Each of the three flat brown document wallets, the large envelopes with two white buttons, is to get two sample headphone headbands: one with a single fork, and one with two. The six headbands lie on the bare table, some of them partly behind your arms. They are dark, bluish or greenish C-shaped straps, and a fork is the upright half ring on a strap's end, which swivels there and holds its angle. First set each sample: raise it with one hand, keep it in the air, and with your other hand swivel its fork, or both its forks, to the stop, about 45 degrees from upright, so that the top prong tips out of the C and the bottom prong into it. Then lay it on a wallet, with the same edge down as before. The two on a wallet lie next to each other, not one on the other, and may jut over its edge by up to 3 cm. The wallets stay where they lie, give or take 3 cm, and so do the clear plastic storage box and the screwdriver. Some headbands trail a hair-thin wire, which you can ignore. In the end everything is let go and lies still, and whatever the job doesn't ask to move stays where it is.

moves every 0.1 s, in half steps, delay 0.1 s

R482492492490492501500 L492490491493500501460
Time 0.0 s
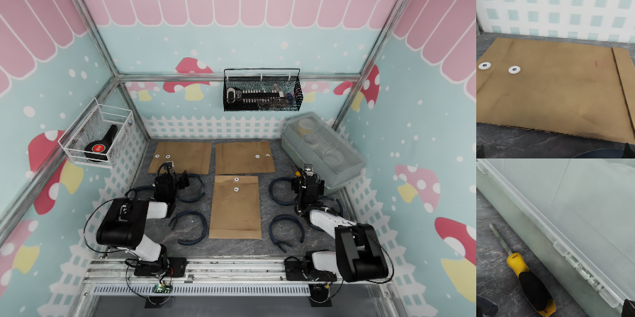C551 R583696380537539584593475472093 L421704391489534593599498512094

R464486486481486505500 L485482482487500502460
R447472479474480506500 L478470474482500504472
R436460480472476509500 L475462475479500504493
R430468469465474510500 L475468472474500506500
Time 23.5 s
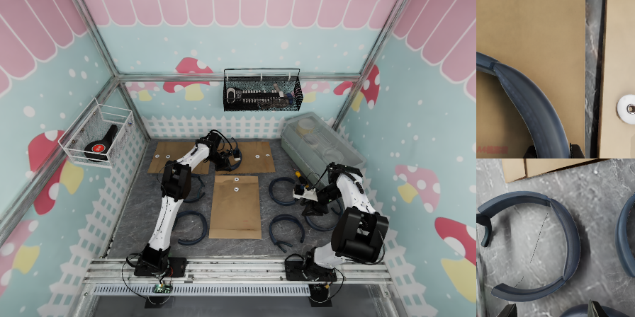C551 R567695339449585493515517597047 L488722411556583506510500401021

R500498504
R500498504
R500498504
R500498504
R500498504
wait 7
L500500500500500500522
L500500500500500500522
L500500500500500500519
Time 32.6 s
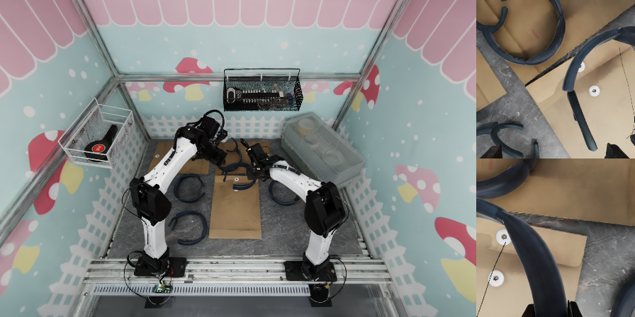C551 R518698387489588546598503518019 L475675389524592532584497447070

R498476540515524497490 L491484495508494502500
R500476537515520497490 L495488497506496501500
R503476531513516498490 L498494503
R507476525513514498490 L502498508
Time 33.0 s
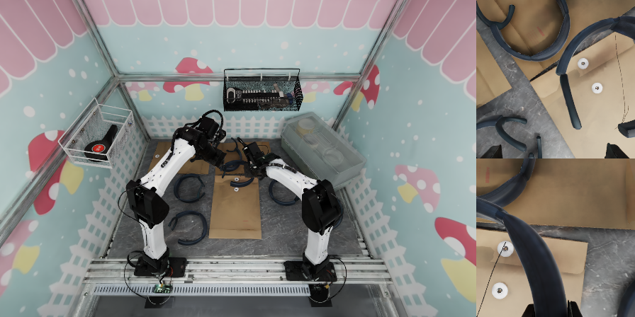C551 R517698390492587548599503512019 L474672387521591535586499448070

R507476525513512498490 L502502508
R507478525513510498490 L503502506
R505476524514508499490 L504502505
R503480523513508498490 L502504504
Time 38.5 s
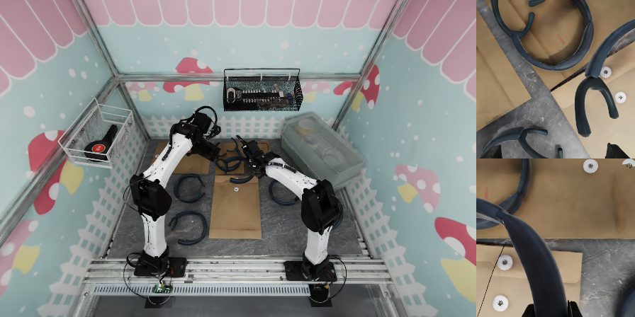C551 R517695393495585553600501508019 L467675397521591535585501448070

R501504498 L499492497
R501504498
R501504498 L502504501
R503504499 L502504501
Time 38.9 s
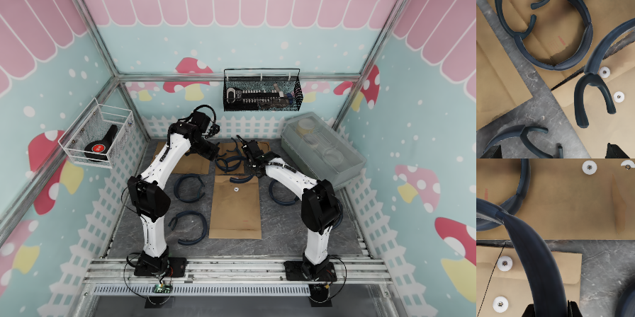C551 R517695393495584553600501507019 L467673396521591536585501448070

R501504498 L502504501
R501504498 L502504501
R501504498 L502504501
R501504498 L502504501
R501504498 L502504501
R501504498 L502504501
R501504498 L502504501
R501504498 L502504501
R501504498 L502504501
R501504498 L502504501
R501504498 L502504501
R501504498 L502504501
R518508522498506499490 L482510495499496497500
R535512543498512499490 L464516486500492496500
R551516564498516499490 L450516479504488493500
R560522573498518499490 L446494481511486488500
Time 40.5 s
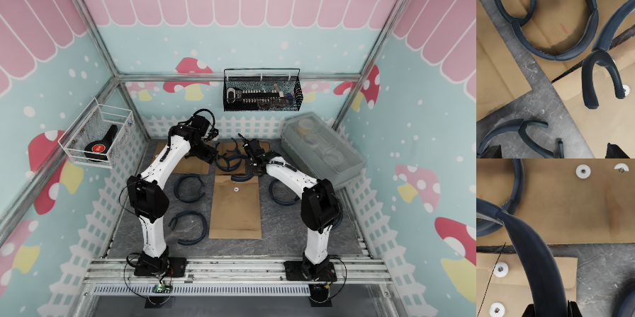C551 R520695396497584554600502503019 L463679394519593532587500450070

R557526569498518499490 L454476488518488485500
R554526567498516499490 L457478491519488483477
R551524568498516499490 L458490490516488484477
R552524571498516499490 L455498486513488485487
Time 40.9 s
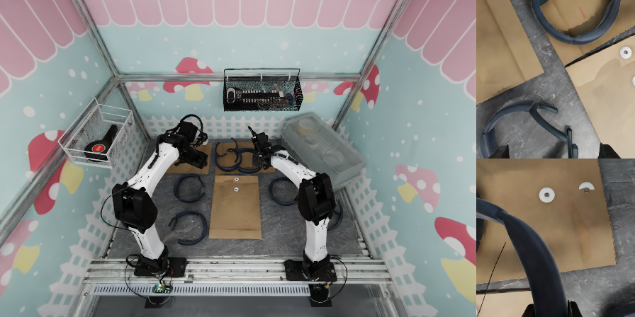C551 R529697406503584554600502493019 L455680390519591536590498456060

R540520551498512499490 L471492495514492487500
R540526548497512498490 L469490494514492487500
R542532551497514498490 L465494492514492487500
R548536566498518499490 L453502482514490487500
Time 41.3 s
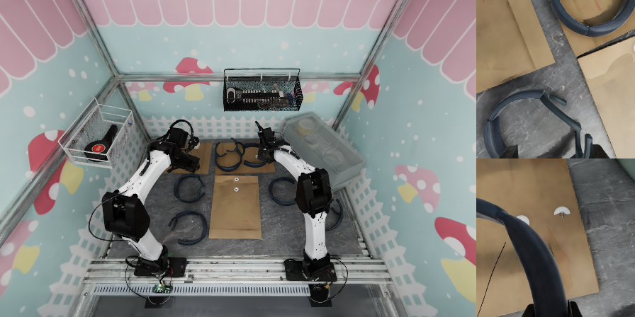C551 R538699417507584554599502484019 L446684386520590539593495463048

R541536549497514498490 L463494488513492489500
R533550544496514495490 L463494488516492488500
R518560545496514495490 L460498486517492487500
R511564550498514496490 L454504481517490487500
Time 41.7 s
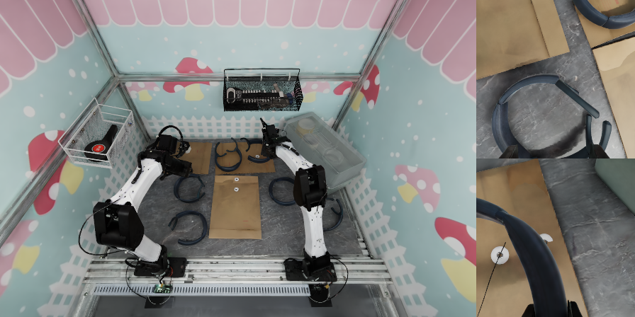C551 R544704426512583554597501476019 L438687382521588543595492470048

R506574533497512498490 L447506477517488487500
R507572516495508497490 L451502481519490488500
R504558509499506497490 L454502483519492488500
R501542510 L475494495517498491500
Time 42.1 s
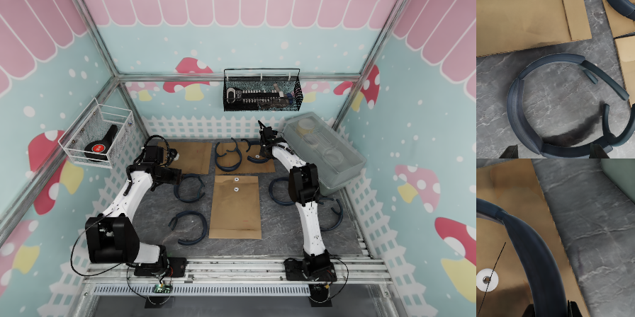C551 R544712430515584552596500472019 L429691376520586547597488479048

R502540505 L482492499517502494500
R502542504 L486492501516502495500
R503544502 L480496495515500495500
R503544499 L481492496514502496500
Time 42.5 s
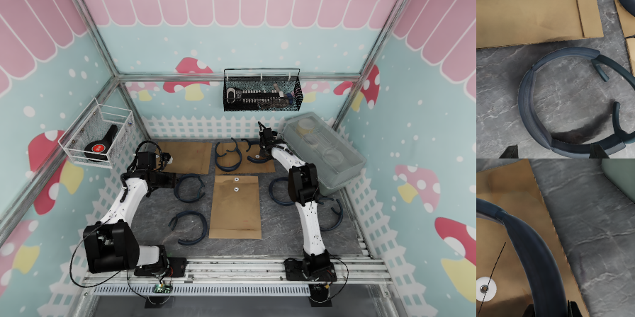C551 R545714432516583554596500470019 L424693373521584551598486484048

R503544499 L487490499514502496500
R501542498 L491490500513504498500
R501540498 L493492501511504497500
R502540497 L491490500511504497500
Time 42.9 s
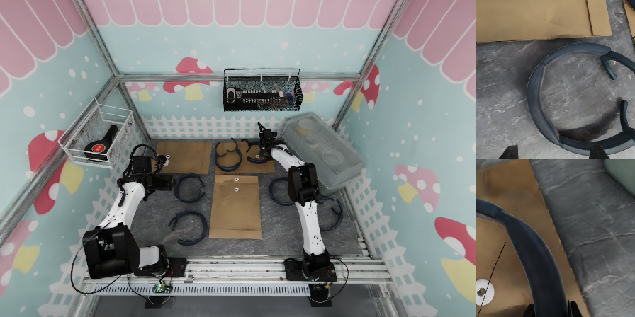C551 R545716432516583554595501470019 L420695371520582553598484487048

R504542498494500499490 L491490500511502497500
R504540498494500499490 L495490502511504497500
R502536497 L500486504510506499500
R501532498 L503486506510506499500
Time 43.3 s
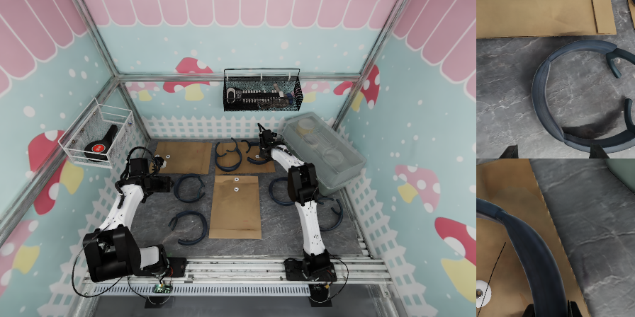C551 R545717432516583553595500470019 L418696370520582554598483488048

R501530498 L505486507509506500500
R500528496 L505486507509506500500
R500520496 L503486506509506500500
R499508497 L504488505507504499500
